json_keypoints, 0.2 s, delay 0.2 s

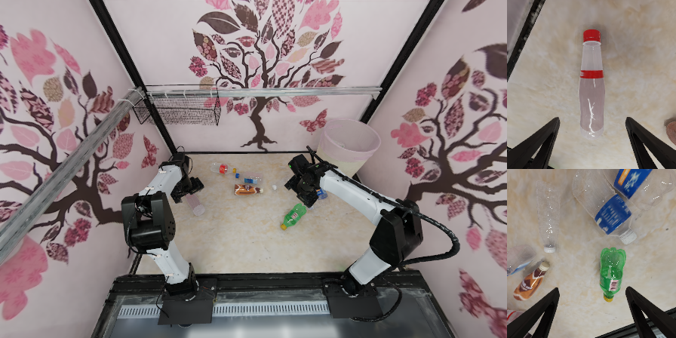R 329 -148 145, 23 2 -97, -72 -67 -18, 88. L 371 366 98, 12 10 -99, 61 -79 -1, 89. Camera -55 59 799, 64 -1 -77, -2 -100 0
{"right": {"points": [301.2, -150.5, 261.5, 367.1, -111.9, 154.4, 290.0, -184.6, 135.0]}, "left": {"points": [356.2, 353.9, 216.9, 403.7, 323.3, 97.9, 337.7, 409.7, 99.0]}}

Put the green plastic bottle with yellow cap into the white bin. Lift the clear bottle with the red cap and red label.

{"right": {"points": [291.2, -146.1, 235.2, 342.5, -108.9, 119.5, 260.8, -181.2, 111.8]}, "left": {"points": [356.3, 353.8, 216.9, 404.0, 322.8, 98.0, 337.7, 409.8, 99.0]}}
